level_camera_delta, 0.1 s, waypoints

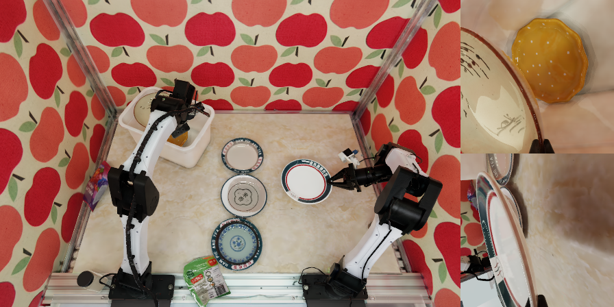R 365 828 410, -82 56 8, 56 83 -5, 4. L -205 734 589, -33 82 46, 51 57 -64, 5. Camera 946, 1 84 54, 100 -1 0

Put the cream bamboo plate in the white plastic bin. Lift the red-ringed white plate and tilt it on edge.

R500500500500500500496 L488492522508495500495
